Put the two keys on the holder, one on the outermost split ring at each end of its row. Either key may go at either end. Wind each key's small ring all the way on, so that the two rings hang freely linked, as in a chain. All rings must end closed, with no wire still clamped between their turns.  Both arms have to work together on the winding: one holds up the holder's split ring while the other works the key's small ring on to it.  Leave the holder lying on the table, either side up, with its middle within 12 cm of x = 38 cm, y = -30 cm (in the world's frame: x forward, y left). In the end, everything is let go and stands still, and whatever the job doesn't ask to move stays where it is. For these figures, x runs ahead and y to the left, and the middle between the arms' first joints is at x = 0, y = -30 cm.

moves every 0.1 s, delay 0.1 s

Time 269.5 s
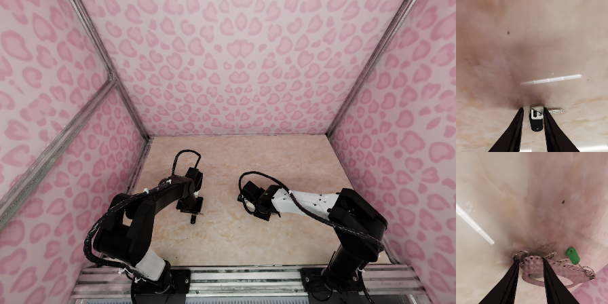C550 R538694335515593533534463587035 L458696331501600500599499487030

R502494493 L499498499
R500493491 L499497499
R500493492 L500497500
R500494493 L500497500
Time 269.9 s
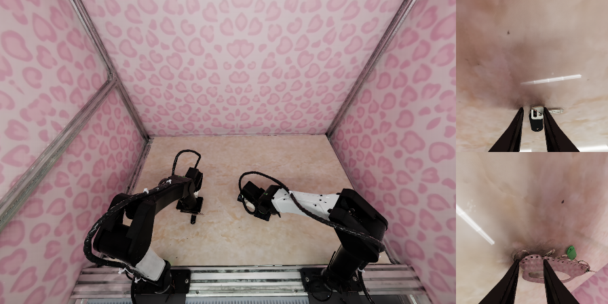C550 R538694334515593533534463587035 L458696331501600500599499487030

R501494495 L500497500
R501494496 L500497500
R501494496 L500497500
R501494496 L500497500
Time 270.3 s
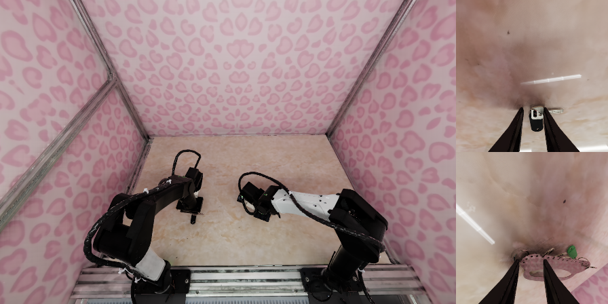C550 R538694333516593533534463586035 L458696331501600500599499487030

R501495496 L500497500
R500496498 L500497500
R498497500 L500498500
R498498501 L500498500
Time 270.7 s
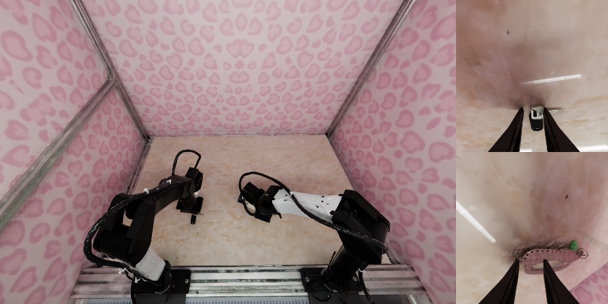C550 R539693332516593532534464587035 L458696330501600499599499486030

R498499501 L499498500
R498499501 L499498501
R498499501 L500498501
L500498502
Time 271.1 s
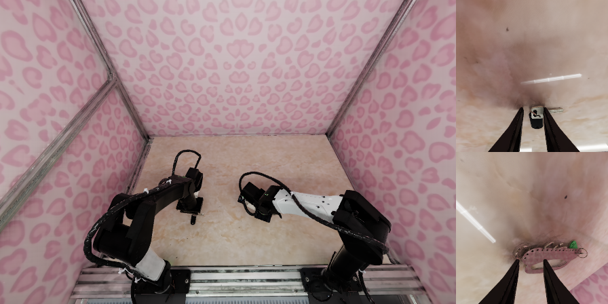C550 R539693332516593532534464587035 L457696330501600499599499486030

L500498503
L500498503
L500498503
L500498503
L500498503
L501498503
L501498503
L500499502
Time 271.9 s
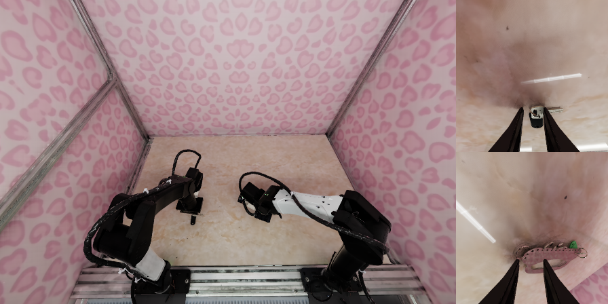C550 R539693332516593532534464587035 L457696330501600499599499486030

hold
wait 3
R500500500 L500498500
R499500499 L500496500
R499500498 L500494499500493502500
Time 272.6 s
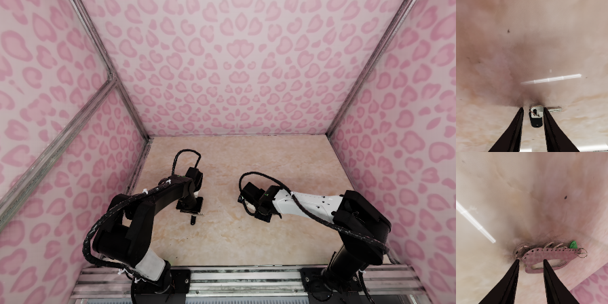C550 R538693332516593532534464587035 L458695330502600500599498487030

R499500497 L500492499499486505500
R499500497 L499494498497479507500
R500500497 L499497496496475508500
R501501497 L496501493495473509500
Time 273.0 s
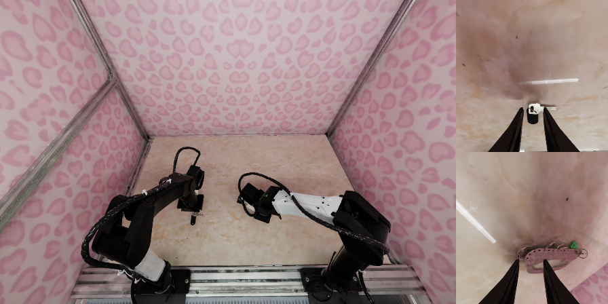C550 R538693331515593532534464587035 L459692332499600501600501500030

R502501498 L494505491493472510500
R502502498 L494507490493472510500
R502503499 L494506491493472510500
R502503499 L494505491494472510500
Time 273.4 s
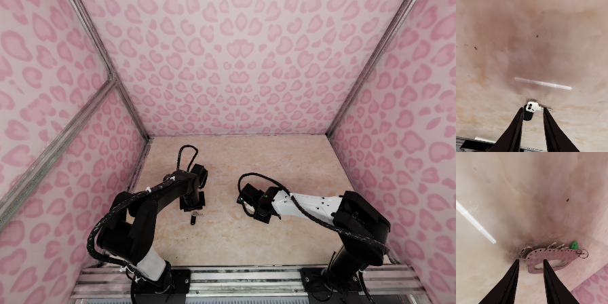C550 R537693331515593532534464587035 L459692332494600498597507525030

R503504499 L494505491493471511500
R503505498 L494505491493471511500
R503506498 L494506490493472511500
R504506498 L493505488492472511500
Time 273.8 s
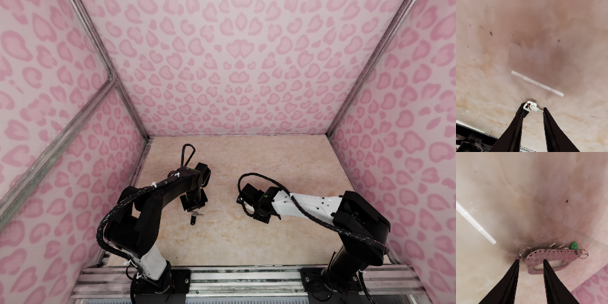C550 R537693331515593533535464587035 L459692332489599493586513549030

R503506498 L493505487492472512500
R504506498 L493505488493479510500
R504505498 L492505487493487508500
R504505498 L492504487494493507500
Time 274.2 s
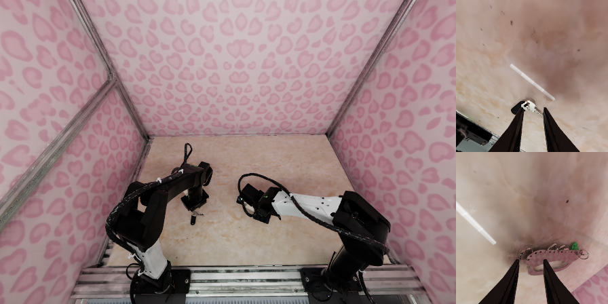C550 R537693331514593533535464587035 L459692332487598488574518565030

R504505498 L493504488494496506500
R503504498 L493504489494497505500
R502503499 L493504490494498505500
R501503500 L494504491495499504500
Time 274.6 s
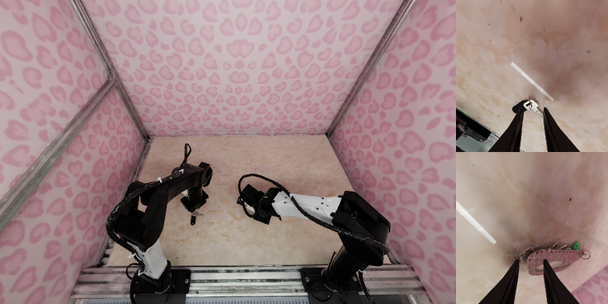C550 R538694331515593533535464587035 L458693331485598486571521567030

R501502500 L496503494497500503500
R501502500 L498501497
R501502500 L499501498
R502502500
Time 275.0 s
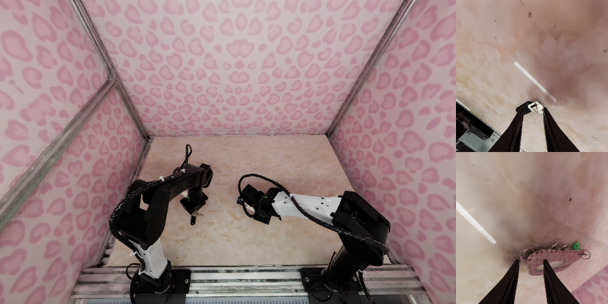C550 R537694331515593533535464587035 L457693330482597483570524567030

R501502500
R501502500
hold
hold
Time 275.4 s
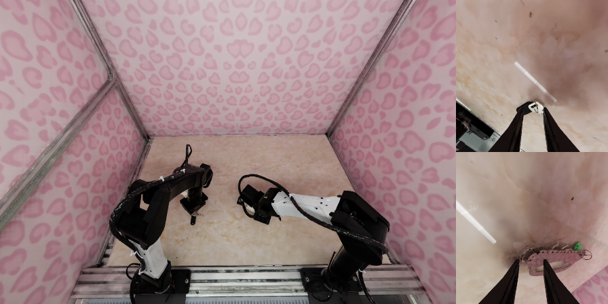C550 R538694331515593532534464587035 L457693329482597483570524567030

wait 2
R500500500
R500501500
R501502500
R501503500
R501504500
R500504501
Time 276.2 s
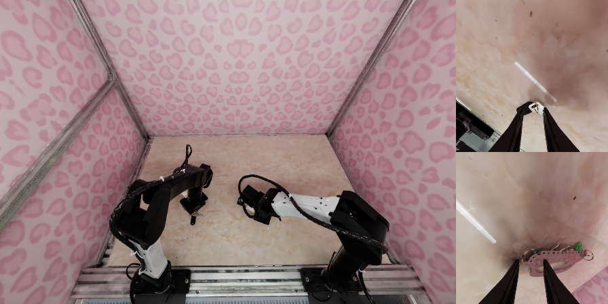C550 R538695330515593532534464587035 L457693329482597483570525567030

R500504501
R500500500
hold
hold
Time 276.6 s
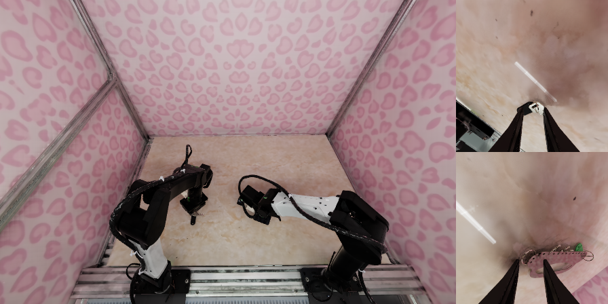C550 R538695331515593533534464587035 L457693329482597483570525567030

hold
R501500502 L501500500500500500494
R502500504 L501500500500500500494
R502499506 L501500500500500500488
R501498506 L500500501500500500488
R501496508 L500499501500500500489
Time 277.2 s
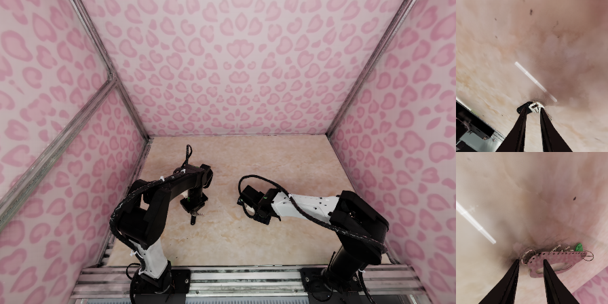C550 R538695331515593533534464587035 L457694329482597483570525566015

R502495510 L500499501500500500492
R501493511 L500499501500500500494
R500492510 L500499501500500500495
R499491510
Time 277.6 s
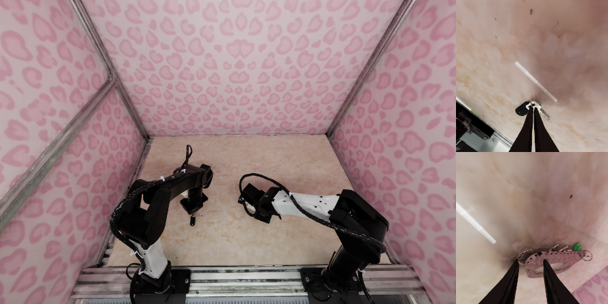C550 R539695332516593532535464587035 L457694329482597483570525566002

R499490510
R499491511
R499491511
R499493508 L500499501500500500504
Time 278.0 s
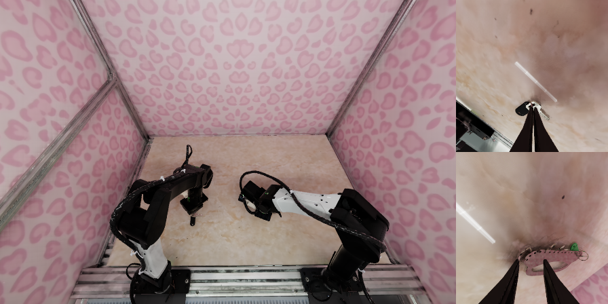C550 R539693334516593532535464586035 L457694329482597483570525566002

R498494506
R497495505
R497494505
R497494505
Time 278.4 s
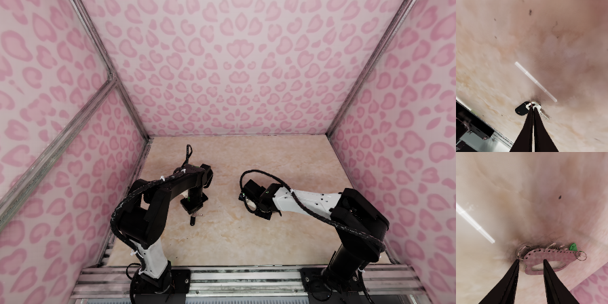C550 R540693335516593532535464587035 L457694329482597483570525566002

R497494505
R497496504
R499498501
hold
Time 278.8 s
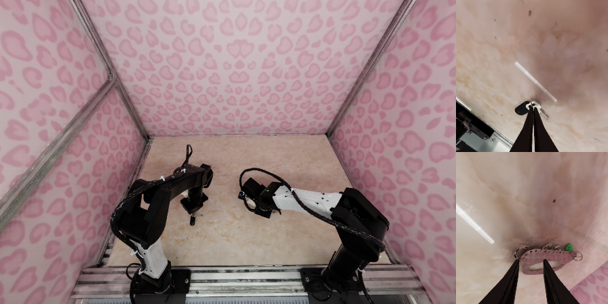C550 R539692336516593533534464587035 L457694329482597483570525566002

hold
hold
hold
hold
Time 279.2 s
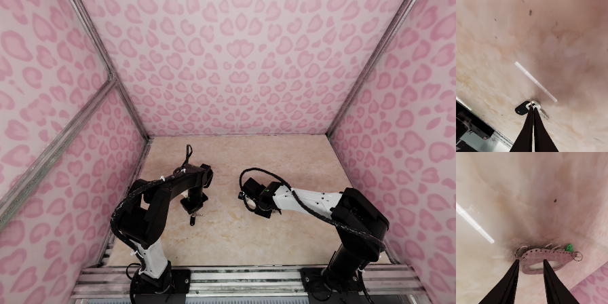C550 R539692336516593532534464587035 L457694329482597483570525566002

hold
R498499499504499499494 L500500500500500500514
R497499497508497498494 L500500500500500500509
R497499496512496497488
R498499495514496496488
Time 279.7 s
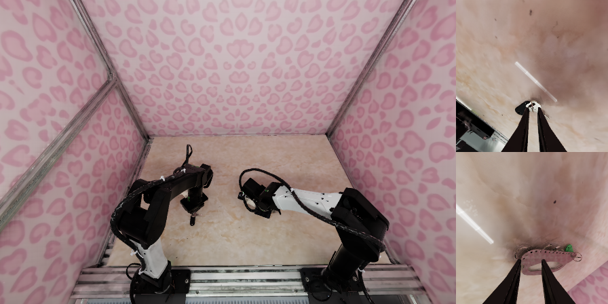C550 R539693335516592535531462587026 L457694329482597483570525566011

R497495497516496496491 L500501500
R496494499517497497500 L500502500
R497495498518497498500 L500502500
R497497498518497498500 L500502500
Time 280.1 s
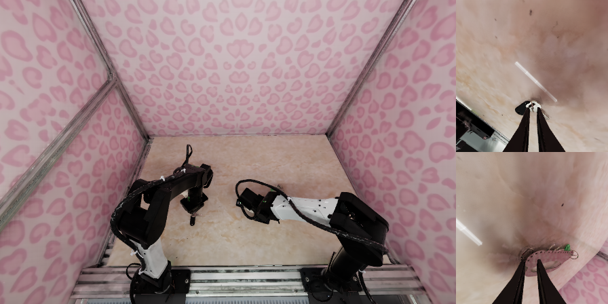C550 R537694333519586547523450583018 L457694329482597483570525566011

R497498497518497498500 L500502500
R496499497517498498500 L500502500
R498499498513499500500 L500503500
R499499499509500501500 L500502500
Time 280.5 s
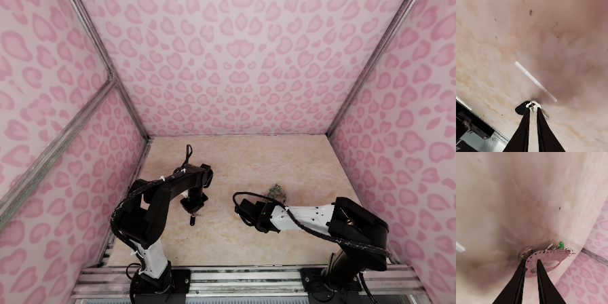C550 R536694332519578560517438576018 L457694329482597483570525566011

R501499500505501502500 L500502500
R501499499504501501500 L500502500
R502500498503501501500
R502500497503501501500
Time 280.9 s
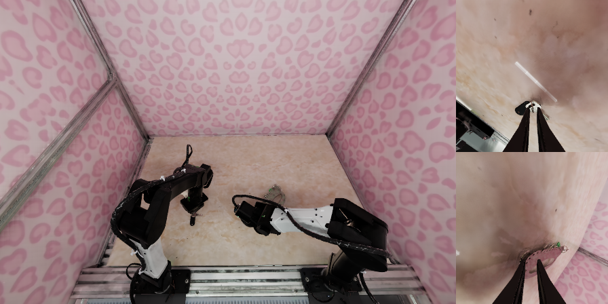C550 R536694333518576562517435574018 L457694329482597483570525566011

R502500497
R502500497
R502500498
R501500499
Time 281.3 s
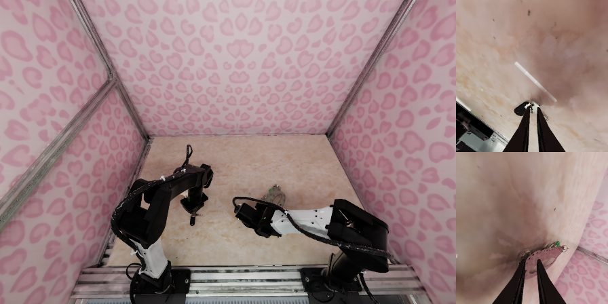C550 R536694333518575564518434573018 L457694329482597483570525566011

hold
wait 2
R501497499 L500500500500500500495
R501493500 L500500500500500500495
R500491499 L500500500500500500495
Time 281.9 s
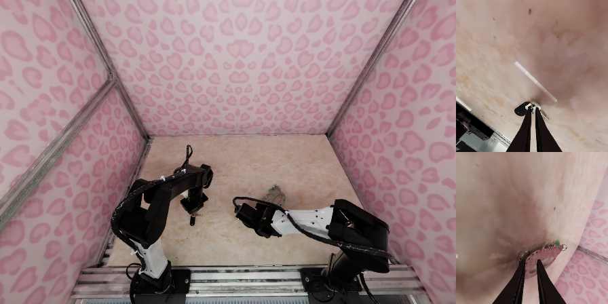C550 R537693332519575563518434573018 L457694329482597483570525566003

R498490499
R495491497
R493492495
R493493496
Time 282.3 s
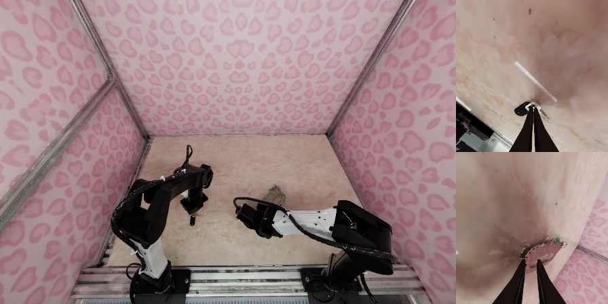C550 R537693330520576562516435574018 L457694329482597483570525566003

R493494497 L500500500500500500504
R493495497
R494495499
R494496499
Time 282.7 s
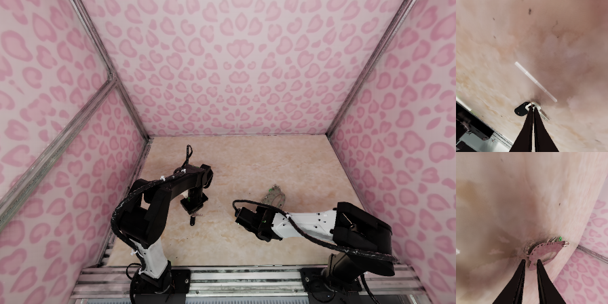C550 R536693328519576562517435574018 L457694329482597483570525566003

R495497501
R496497501
R496497502
R497497503
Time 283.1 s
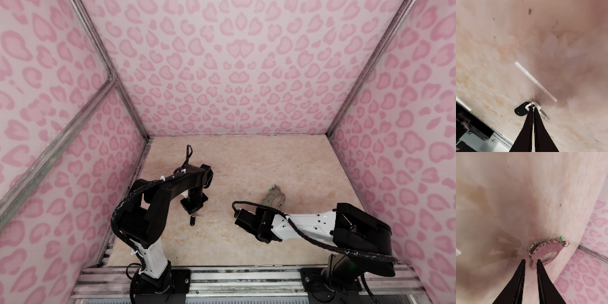C550 R536693327519576562518435574018 L457694329482597483570525566003

R497497503
R497497503
R498497503
R497497503
R498497503
R498497503
R498497503
R498497503
R498497503
R497498503
R498498502
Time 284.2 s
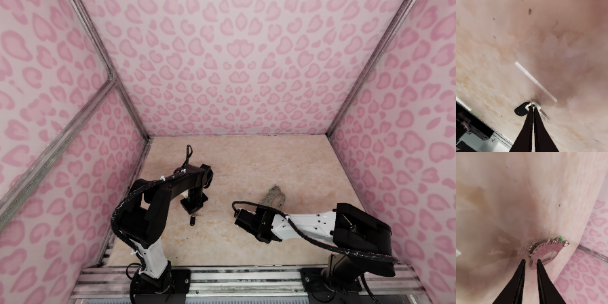C550 R536692328519575563518434573018 L457694329482597483570525566003

R498499501
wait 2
R500502501 L499499500499497493500
R500503501 L499498500498495485500
R500505502 L500497499498493479500
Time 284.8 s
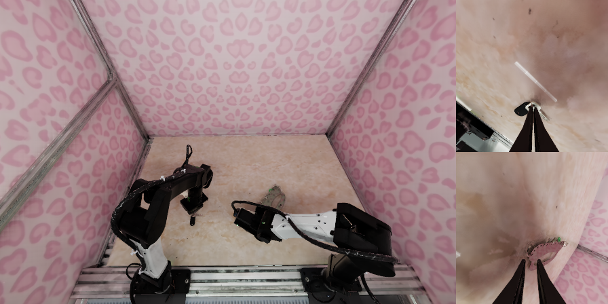C550 R535692328518575564519434573018 L457694329485597481570524567003

R500506502 L502497499498493475500
R501508502 L507497500499494473500
R502509502 L509497501499495472500
R502510502 L510497502500495471500
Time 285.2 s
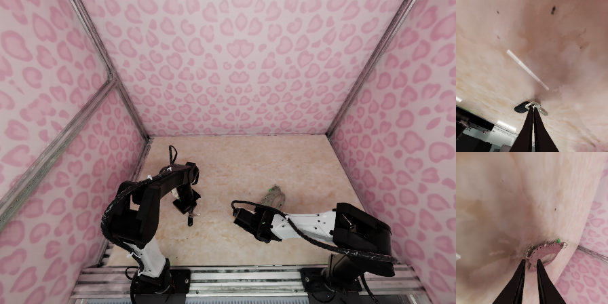C550 R534692329517575564520434572018 L454694328508597477567512573003

R503510501 L511497502500495471500
R503509500498500497500 L511498502500495471500
R504509500498500497500 L511498502500494471500
R504508499498500497500 L511498502500494471500
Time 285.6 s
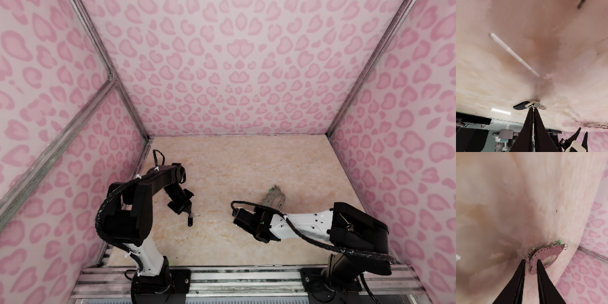C550 R534693329517575564520434572018 L453694328533591476562498578003

R504507500 L511499502500494471500
R503506500 L511499502500497478500
R503506500 L510499502501499485500
R503505500 L508499501502500492500
